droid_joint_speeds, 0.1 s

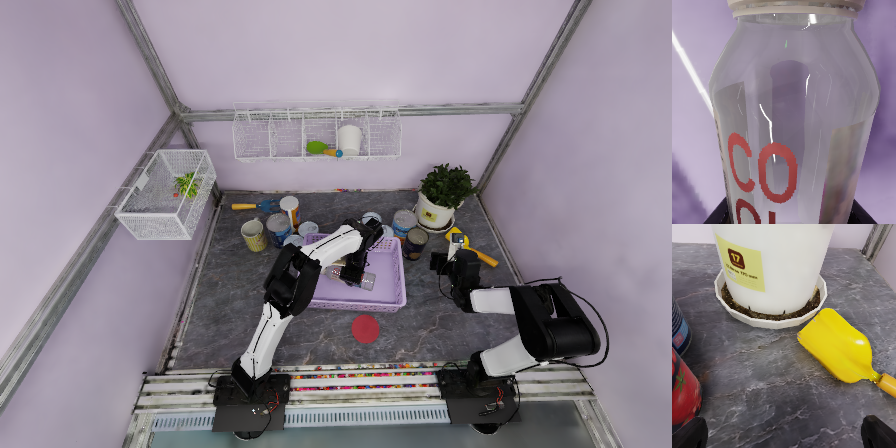R joints 3 88 22 40 11 1, 383 -317 72, 89 -16 -43, -13 -99 9, 89. L joints -43 129 106 -68 -1 -114, 322 15 37, -1 2 -100, 95 -32 -2, 55. Camera -120 78 876, 62 -1 -78, -2 -100 0

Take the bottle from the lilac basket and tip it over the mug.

[0.00, 0.00, 0.00, 0.00, 0.00, 0.00, 0.00, 0.01, -0.26, 0.29, -0.38, -0.02, 0.06, 0.84]
